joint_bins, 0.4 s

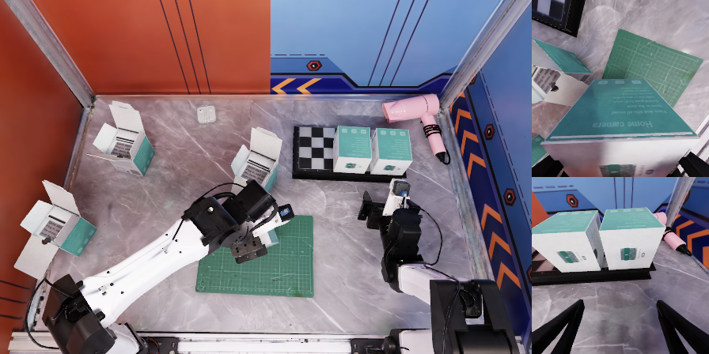R joints 1 89 20 44 5 4, 374 -316 70, 90 -8 -42, -10 -99 -3, 94. L joints -48 96 83 -59 -3 24, 255 32 149, 24 -19 -95, -93 -34 -17, 81. Camera 6 -14 950, 44 1 -90, 1 -100 -1

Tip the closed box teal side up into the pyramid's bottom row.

128 128 128 128 128 128 255 111 115 102 184 98 91 205
